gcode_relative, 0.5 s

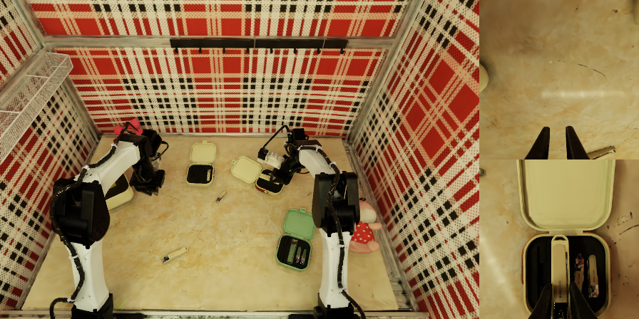R 488 -196 52, 20 41 -89, 89 -45 -1, 17. L 394 236 90, -1 1 -100, -3 -100 -1, 15. Camera -121 -60 883, 64 0 -76, 0 -100 1

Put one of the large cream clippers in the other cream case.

T1 G91 G1 X-0.8 Y-2.2 Z-4.6 A0.0 B0.0 C0.0 S0.0
T2 G91 G1 X0.0 Y0.0 Z0.0 A0.0 B0.0 C0.0 S14.0
